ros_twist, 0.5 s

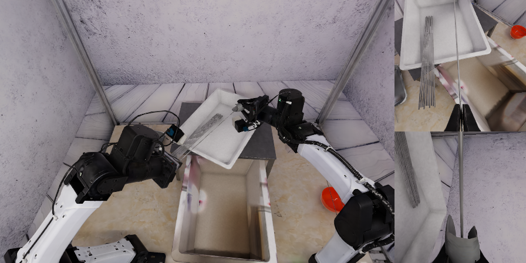R 455 -43 372, 65 74 -17, 12 12 99, 22. L 188 150 371, 57 -47 -67, -64 -77 1, 2. Camera -150 43 883, 67 9 -74, 9 -100 -4

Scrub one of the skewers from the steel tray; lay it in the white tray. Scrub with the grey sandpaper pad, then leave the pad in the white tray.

right_twist: {linear: {x: -0.107, y: 0.082, z: -0.001}, angular: {x: 0.00, y: 0.00, z: 0.01}}
right_gripper: {position: 0.018}
left_twist: {linear: {x: -0.001, y: 0.000, z: 0.000}, angular: {x: 0.00, y: 0.00, z: 0.00}}
left_gripper: {position: 0.000}
